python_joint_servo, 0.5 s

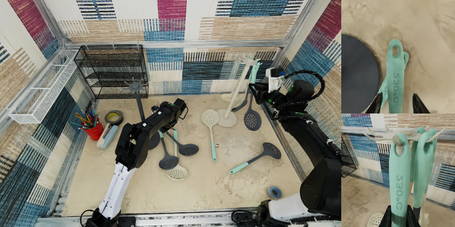R joints -14 88 69 10 -39 -4, 481 -321 325, 90 41 -14, 41 -91 -3, 17. L joints -33 138 120 -63 -25 -73, 460 95 46, 33 29 -90, 67 -75 0, 38. Camera -47 57 795, 63 -1 -78, -3 -100 -1
right.servo_j([-0.244, 1.539, 1.212, 0.176, -0.674, -0.073])
right.gripper.move(0.017)
left.servo_j([-0.574, 2.416, 2.090, -1.104, -0.443, -1.271])
left.gripper.move(0.038)

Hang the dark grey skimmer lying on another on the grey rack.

right.servo_j([-0.331, 1.695, 1.344, 0.243, -0.982, -0.098])
right.gripper.move(0.000)
left.servo_j([-0.571, 2.436, 2.082, -1.092, -0.431, -1.261])
left.gripper.move(0.000)
